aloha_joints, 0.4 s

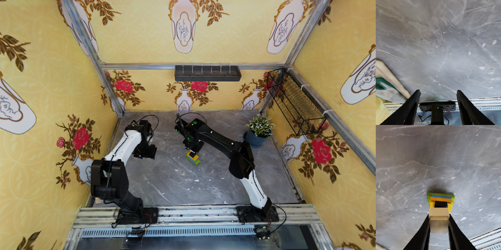R joints 48 130 124 -80 9 83, 325 13 119, 17 -7 -98, -58 -81 -5, 31. L joints -6 91 71 -71 0 -1, 271 276 117, -2 0 -100, -9 -100 1, 67. Camera -133 58 885, 64 -1 -77, -2 -100 0
[-0.111, 1.594, 1.245, -1.234, -0.002, -0.019, 0.73, 0.832, 2.265, 2.157, -1.402, 0.153, 1.451, 0.33]

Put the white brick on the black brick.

[-0.111, 1.594, 1.245, -1.234, -0.002, -0.019, 0.73, 0.855, 2.281, 2.134, -1.412, 0.186, 1.564, 0.00]
